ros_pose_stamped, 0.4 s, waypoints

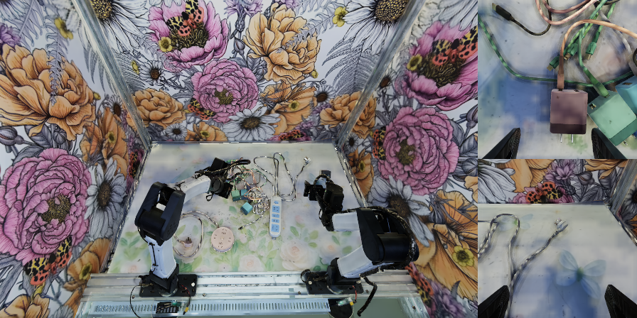R 390 -320 97, 93 -7 -36, -6 -100 3, 93. L 389 122 47, 38 -18 -91, -41 -91 1, 70. Camera -127 57 887, 64 -2 -76, -1 -100 1
right_pose: {position: {x: 0.3896, y: -0.3199, z: 0.0966}, orientation: {x: 0.824, y: -0.016, z: 0.565, w: 0.029}}
right_gripper: {position: 0.0926}
left_pose: {position: {x: 0.3886, y: 0.1219, z: 0.0475}, orientation: {x: 0.955, y: -0.205, z: 0.208, w: 0.048}}
left_gripper: {position: 0.0695}

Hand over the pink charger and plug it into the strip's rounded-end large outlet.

right_pose: {position: {x: 0.3897, y: -0.3199, z: 0.0967}, orientation: {x: 0.824, y: -0.016, z: 0.565, w: 0.029}}
left_pose: {position: {x: 0.3845, y: 0.1229, z: 0.0228}, orientation: {x: 0.954, y: -0.217, z: 0.201, w: 0.044}}
left_gripper: {position: 0.0684}
